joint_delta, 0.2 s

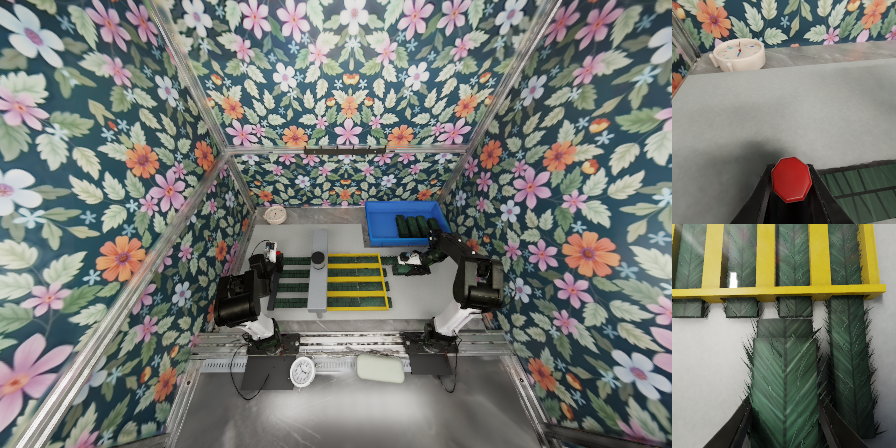R joints -10 98 65 -63 -33 -102, 278 -265 76, -3 53 -85, 100 1 -3, 38. L joints 15 90 19 45 21 9, 367 342 63, 89 -13 -45, -14 -99 0, 25. Camera -119 63 898, 63 0 -77, -1 -100 0

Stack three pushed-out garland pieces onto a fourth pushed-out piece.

R498486501491502498486 L497501509490513501487
